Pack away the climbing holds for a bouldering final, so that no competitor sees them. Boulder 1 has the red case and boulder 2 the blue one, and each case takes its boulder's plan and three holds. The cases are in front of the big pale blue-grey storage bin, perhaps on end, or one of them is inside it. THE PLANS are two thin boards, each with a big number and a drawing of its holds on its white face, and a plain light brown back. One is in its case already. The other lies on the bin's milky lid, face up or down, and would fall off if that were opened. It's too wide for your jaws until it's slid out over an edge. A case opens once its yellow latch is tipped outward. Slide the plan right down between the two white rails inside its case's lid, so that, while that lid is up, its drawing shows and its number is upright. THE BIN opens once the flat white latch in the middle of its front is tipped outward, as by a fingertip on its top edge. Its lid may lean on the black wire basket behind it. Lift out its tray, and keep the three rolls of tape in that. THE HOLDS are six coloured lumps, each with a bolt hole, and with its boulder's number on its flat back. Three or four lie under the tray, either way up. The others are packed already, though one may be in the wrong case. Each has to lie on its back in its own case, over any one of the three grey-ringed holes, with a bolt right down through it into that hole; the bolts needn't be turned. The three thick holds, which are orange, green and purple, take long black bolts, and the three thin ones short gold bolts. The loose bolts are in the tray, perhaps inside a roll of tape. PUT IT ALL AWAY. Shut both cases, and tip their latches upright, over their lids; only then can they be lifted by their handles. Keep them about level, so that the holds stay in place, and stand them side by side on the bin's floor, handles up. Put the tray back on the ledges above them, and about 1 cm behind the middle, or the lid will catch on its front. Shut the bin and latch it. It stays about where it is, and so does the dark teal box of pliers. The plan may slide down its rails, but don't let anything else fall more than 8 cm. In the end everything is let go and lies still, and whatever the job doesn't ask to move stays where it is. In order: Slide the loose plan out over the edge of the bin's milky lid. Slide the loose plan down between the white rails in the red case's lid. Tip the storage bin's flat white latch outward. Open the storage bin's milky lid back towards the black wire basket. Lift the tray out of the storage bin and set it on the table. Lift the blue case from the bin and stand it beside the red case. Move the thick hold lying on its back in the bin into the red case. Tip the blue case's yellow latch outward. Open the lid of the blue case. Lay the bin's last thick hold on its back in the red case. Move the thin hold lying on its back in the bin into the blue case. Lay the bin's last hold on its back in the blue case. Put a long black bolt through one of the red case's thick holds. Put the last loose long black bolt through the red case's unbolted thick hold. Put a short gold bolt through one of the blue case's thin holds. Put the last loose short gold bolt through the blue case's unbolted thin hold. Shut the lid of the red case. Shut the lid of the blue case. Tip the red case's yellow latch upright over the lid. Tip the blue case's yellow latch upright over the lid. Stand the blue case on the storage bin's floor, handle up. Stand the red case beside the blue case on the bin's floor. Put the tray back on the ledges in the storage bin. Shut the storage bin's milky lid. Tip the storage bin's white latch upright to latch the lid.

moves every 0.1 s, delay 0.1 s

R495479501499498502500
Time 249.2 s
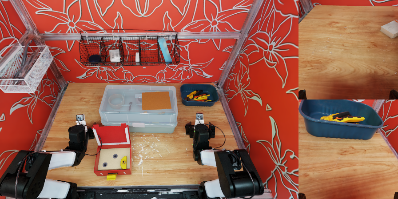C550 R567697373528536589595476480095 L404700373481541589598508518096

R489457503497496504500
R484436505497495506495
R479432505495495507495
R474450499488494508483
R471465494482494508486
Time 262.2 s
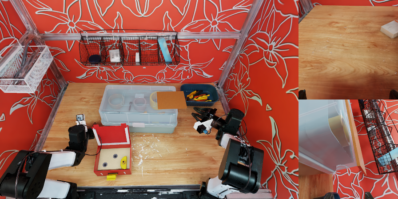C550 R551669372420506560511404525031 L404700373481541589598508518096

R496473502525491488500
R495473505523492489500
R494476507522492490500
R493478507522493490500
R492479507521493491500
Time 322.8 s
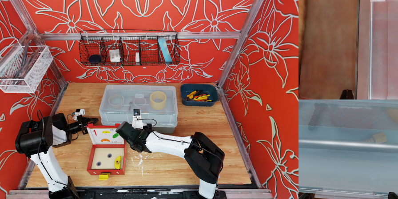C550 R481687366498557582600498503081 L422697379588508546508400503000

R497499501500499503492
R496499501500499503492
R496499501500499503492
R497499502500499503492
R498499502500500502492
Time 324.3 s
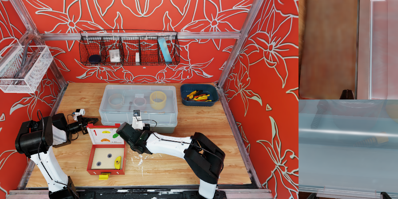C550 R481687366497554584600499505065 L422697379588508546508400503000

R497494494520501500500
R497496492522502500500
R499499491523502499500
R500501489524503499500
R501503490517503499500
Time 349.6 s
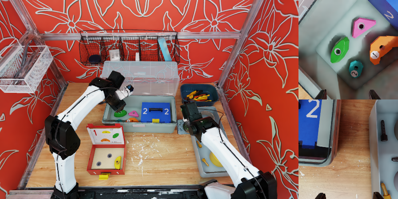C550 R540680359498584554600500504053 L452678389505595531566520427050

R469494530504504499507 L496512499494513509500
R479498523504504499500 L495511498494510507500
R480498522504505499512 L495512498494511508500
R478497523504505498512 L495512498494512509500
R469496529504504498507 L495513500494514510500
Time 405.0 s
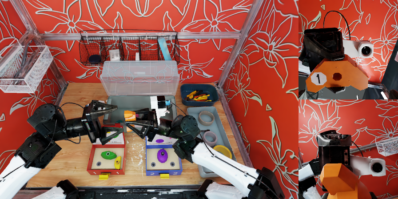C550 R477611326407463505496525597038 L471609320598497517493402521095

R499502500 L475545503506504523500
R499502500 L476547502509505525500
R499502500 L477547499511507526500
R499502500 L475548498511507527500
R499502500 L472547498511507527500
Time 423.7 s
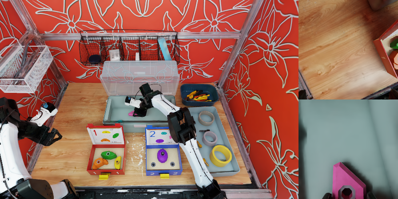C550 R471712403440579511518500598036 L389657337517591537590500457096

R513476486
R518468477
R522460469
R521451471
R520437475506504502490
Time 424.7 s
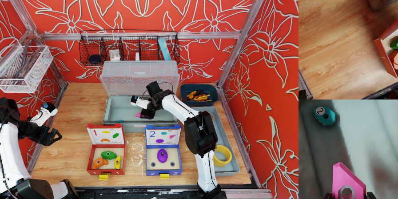C550 R484692386447583518529498596036 L389657337517591537590500457096

R519425483497520499490
R513429489500515501490
R516424484502517502490
R520427476500519500490
R524428463499523499490
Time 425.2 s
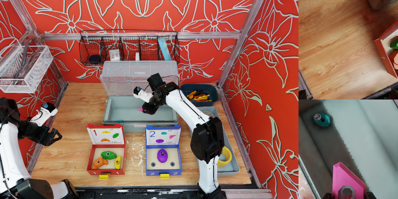C550 R491673382457586525549499587036 L389657337517591537590500457096

R526424456501525499490
R521440464502519500490
R520452466502517500490
R520464468502517500490
R521467462501518499490
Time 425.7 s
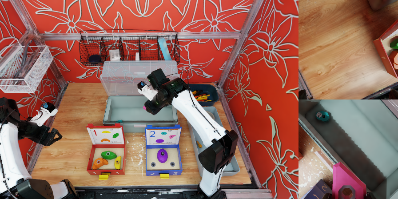C550 R497655369468588534568497573036 L389657337517591537590500457096

R517470469502514501490
R518472467503514502490
R520477465503515501490
R521479458502517500490
R517478468503513502490
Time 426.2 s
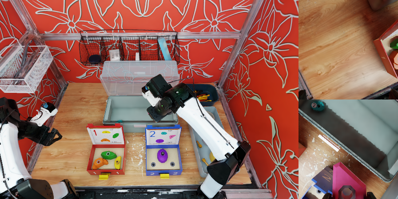C550 R502650356477590538579494561036 L389657337517591537590500457096

R520483469504515502490
R523490467504517501490
R524494460503519500490
R519489472504516502490
R521496477504517502490
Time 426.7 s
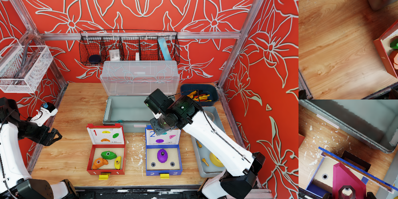C550 R507650343485590541586491550036 L389657337517591537590500457096

R523506478504519501490
R525514472502520499490
R524517476503521500490
R523519481504522500490
R523523484504522499490
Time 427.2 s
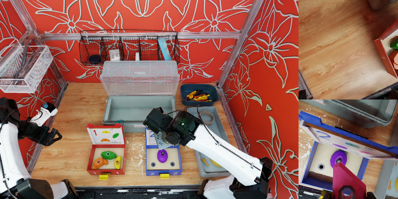C550 R514658331499591542594486532036 L389657337517591537590500457096

R520525488504522499490
R518527492505522500490
R516527494505522500490
R513526496506520501490
R509523498506518502490
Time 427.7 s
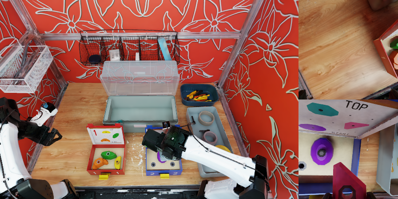C550 R522675324518590539597477509036 L389657337517591537590500457096

R506520500505516502490
R504516501505513502490
R502508503504509502490
R501506503504506502490
R499504504504504502490
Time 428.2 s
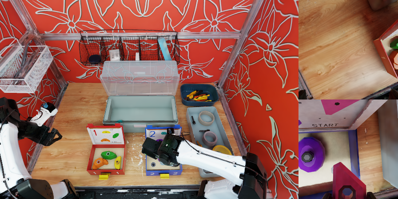C550 R524685323524590537597476494036 L389657337517591537590500457096

R500505503504502501490
R500504503503501501490
R500502504503501501490
R500501504503501501490
R500502504503501500490
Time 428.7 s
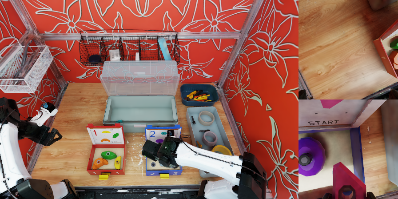C550 R524689323525590537597477491036 L389657337517591537590500457096

R500502504503501500490
R500499504503501500490
R500495504503500501490
R501493503503500501490
R502493503503500500490
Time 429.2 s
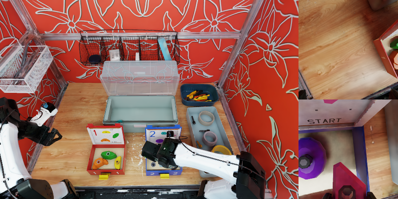C550 R524692323525590537597477491036 L389657337517591537590500457096

R502493503
R502492503
R501492502
R501493502
R500494501
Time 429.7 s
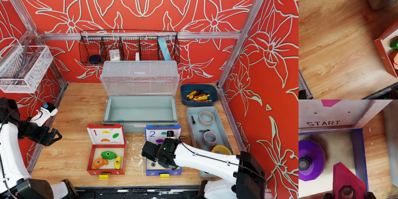C550 R524691323525589538597476491036 L389657337517591537590500457096

R499494501
R499496501
R499498500
hold
hold
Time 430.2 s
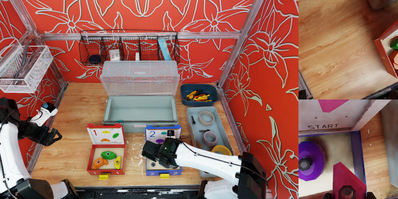C550 R524690324525589539597477490036 L389657337517591537590500457096

hold
R497507500
R494514500
R494522501
R496529501
R499532500
R498530500
R498528500
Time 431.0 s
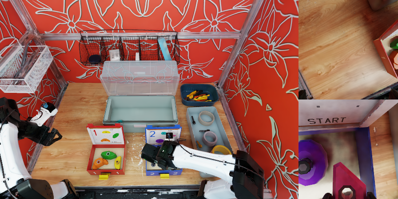C550 R523696324525588539597477490036 L389657337517591537590500457096

R498526500
R500525500
R501524499
R502518499
R503513498
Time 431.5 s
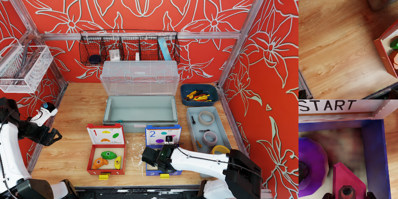C550 R523703324524589540597478490036 L389657337517591537590500457096

R502510499
R503509498
R503508498499501499514
R504508498499501499510
R504508498499501499507
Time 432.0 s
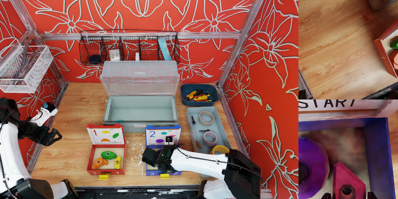C550 R523704324523589540597479490042 L389657337517591537590500457096

R504508498
R503506498
R501504499
R503496498
R506489497
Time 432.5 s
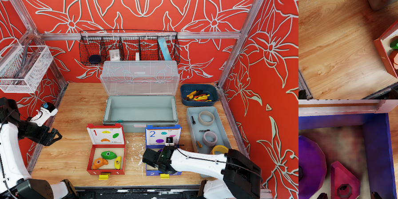C550 R524705323524589540597478489046 L389657337517591537590500457096

R507480496
R506472497
R500464500
R495459502
R495453503500498500500
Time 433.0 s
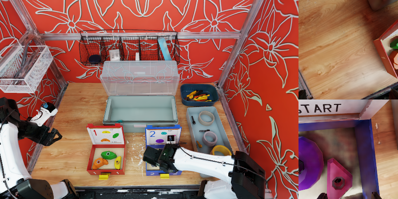C550 R525700323524589540597478489046 L389657337517591537590500457096

R497449502500495500500
R495443504502488500500
R491436508504481501500
R485432515505476502500
R482432520505474502500
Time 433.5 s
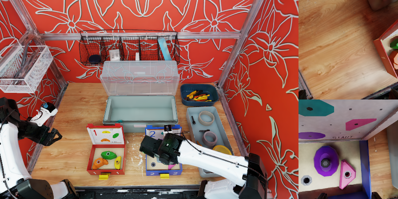C550 R518678326515588545599485498046 L389657337517591537590500457096

R478437526504473501500
R475442531504472501500
R468452536503471500500
R461458538503470500500
R459469538502471501500
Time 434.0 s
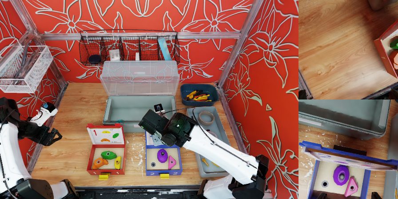C550 R509654339498585553596487524046 L389657337517591537590500457096

R459478535502473502500
R462483533502475502500
R470487522502481503500
R469490524502482504500
R468494527502481505500
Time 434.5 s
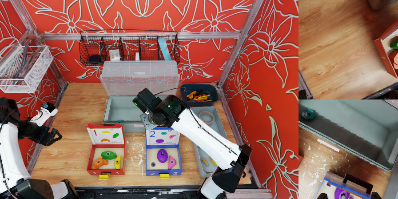C550 R498649351487585552587485547046 L389657337517591537590500457096

R464496536502480505500
R469496528502484505500
R468499526502483506504
R468501526502482507500
R465503533503481508500
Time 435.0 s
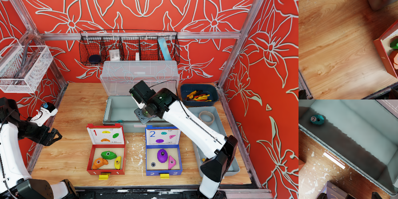C550 R490653361480586547579485560048 L389657337517591537590500457096

R470500527503485507500
R469503526504483508500
R467504527504482509500
R465508532505481510500
R471505527504484508500
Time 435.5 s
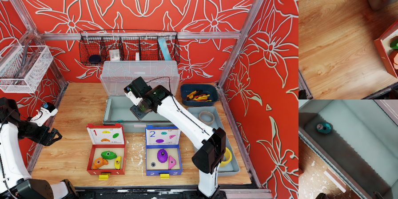C550 R482660371472586543569487571049 L389657337517591537590500457096

R470507525505483509500
R468506525507482510500
R466510530508481511500
R472510524506484509500
R472517523506484508500
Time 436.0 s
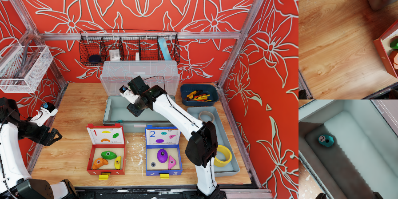C550 R475668380462583540558488581049 L389657337517591537590500457096

R471518522508483509500
R468522526509481510500
R473515521508485509500
R473516521508484509506
R471516520509483510506
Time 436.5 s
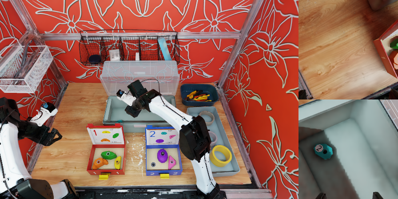C550 R468679386454580538546486587050 L389657337517591537590500457096

R469518522510482510500
R475517518508484509500
R478515513506484510500
R480509510505484511500
R480506509505484511500
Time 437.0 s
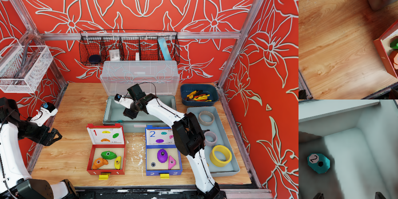C550 R462689391445576535535483592054 L389657337517591537590500457096

R481507507504485510500
R483506504503486509500
R485502503503488509500
R487499502501487509500
R488499501500486510500
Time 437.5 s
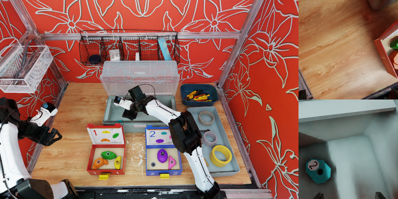C550 R459694393438573529526484595054 L389657337517591537590500457096

R489501500499485510500
R488499500499485511500
R488493500500486511500
R488489501501489510500
R489486501502491509500
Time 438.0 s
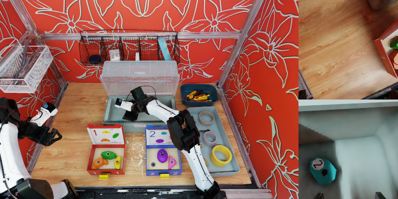C550 R458699392432571519516489598054 L389657337517591537590500457096

R491487502502493508500
R492488502502494507500
R493489503502494507500
R494490503502495506500
R495493502502496504500
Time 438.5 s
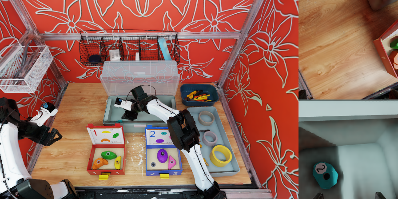C550 R456697392428568516512489599054 L389657337517591537590500457096

R497496500501498502500
R498499499
hold
hold
hold
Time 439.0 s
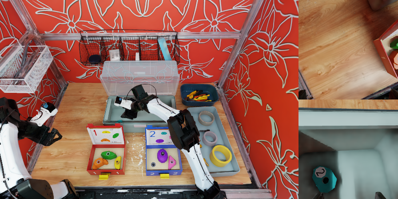C550 R455695393425565515510488599054 L389657337517591537590500457096

hold
R497509490497494501500 L509495508508503498500
R494518480494487502500 L518490515515506496500
R492524477492482503500 L526488518522509495496
R492527477491480503500 L529486519525511494500
R492523482492482503500 L529486519527512493494
R492519486493486503500 L528484521528512493500
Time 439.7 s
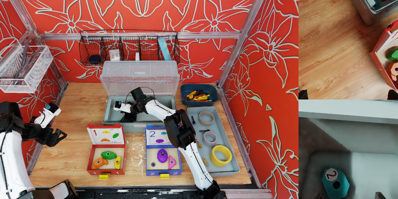C550 R452703388422563499494494600054 L396655339524583551587504451092

R493517489495491502500 L528483522528513493495
R493517490496495501500 L529481522529513494500
R494516490496497500500 L529480522529513493500
R494515492497498500500 L529479521529513493500
R495511492 L526479519528512494495
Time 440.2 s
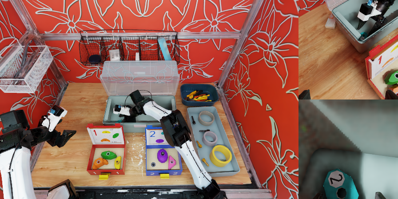C550 R450710387422561491486498599054 L407653344539562568580514442087

R495506492 L523478518526511494495
R496503491 L521478517525510494500
R497503491 L521477516525509495500
R498504491 L522478515525509495500
R498504491 L521477514525509495500
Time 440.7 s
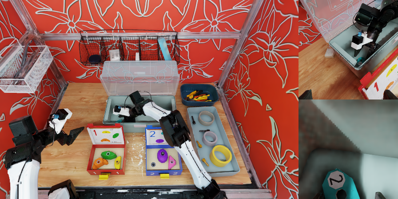C550 R449711387421561491486497599054 L416651348551539576574525438083

R498504491497499499468 L520475514525509495494
R499504491497499499468 L520474513525509495494
R500504493498500499482 L521474511525508496495
R502505495498500498486 L521473510526508496500
R503505496498501498486 L521472510526507496500
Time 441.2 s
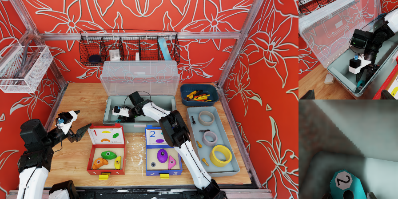C550 R448711386420559489484497599037 L425648352562517576569534436076

R503505496498501497486 L519472510526507495500
R503505496498501497490 L518473513525505495500
R503504497498501497490 L517473516523504496500
R503504497498501497490 L518476519519501497500
R503504497498501497490 L518479521516498497500
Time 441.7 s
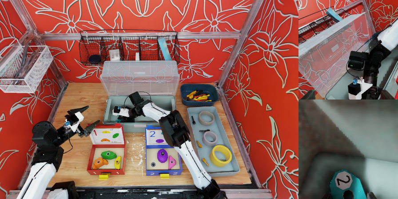C550 R448711386420559489484496599037 L434646356572499569562544435076

R506495499498502497490 L512484515512496498500
R510486501499502497490 L504486508509495498500
R517474508502507497490 L497485504508494498500
R521463516506513497490 L496489503506495498500
R516463519507512499490 L496491502505496499500
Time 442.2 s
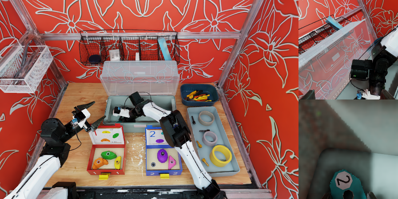C550 R450711384422562488485501599037 L439644360574493567562547437076

R514452528511514501490 L496492502504496499500
R513442535515517503490 L497493502504496499500
R512443534515515505490 L497493502504497499500
R508431533515517510490 L497495502503497499500
R504424530513519514490 L499496501
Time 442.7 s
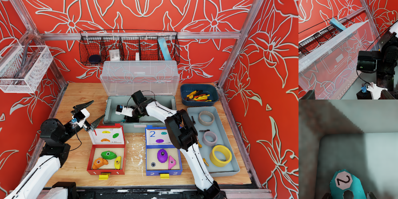C550 R458705383430571501503502600037 L439643361572491569564549441076

R501432527511517514490
R496427521506516518490
R492423515500515522490
R490421508495513524490
R490429510499509521490
